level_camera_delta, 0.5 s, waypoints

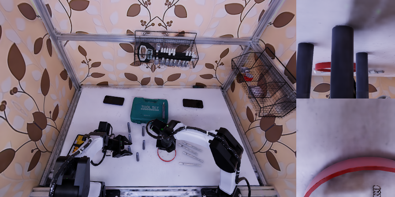R 116 882 347, -2 100 2, 99 2 -15, 27. L -78 837 326, 75 65 8, -11 1 99, 50. Camera 909, 2 77 63, 100 -3 0

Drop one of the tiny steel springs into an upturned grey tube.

R503513498498500498499 L500501500500501499499
